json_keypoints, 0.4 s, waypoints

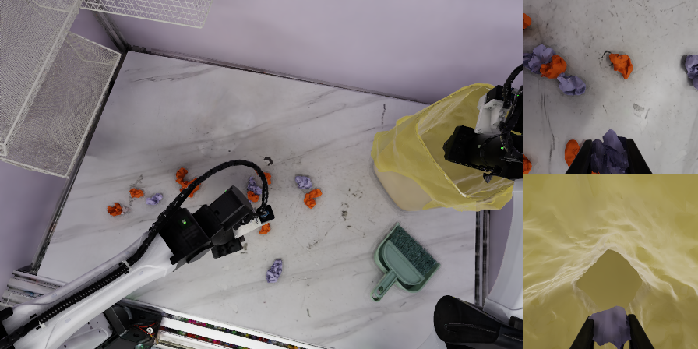R 529 -352 205, 41 -5 -91, -9 -100 1, 28. L 267 76 84, 14 -21 -97, -86 -52 -1, 25. Camera 234 1 770, 25 6 -97, 22 -98 0
{"right": {"points": [479.1, -346.2, 314.4, 531.0, -328.5, 205.0, 526.7, -376.0, 205.7]}, "left": {"points": [250.5, 102.1, 200.0, 247.4, 64.8, 83.8, 286.1, 88.1, 84.0]}}

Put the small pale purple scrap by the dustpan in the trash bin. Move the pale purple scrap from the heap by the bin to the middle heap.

{"right": {"points": [492.0, -350.6, 236.3, 523.2, -331.8, 120.0, 519.7, -374.9, 120.1]}, "left": {"points": [240.6, 94.8, 165.6, 237.5, 57.7, 49.8, 272.8, 77.7, 49.5]}}
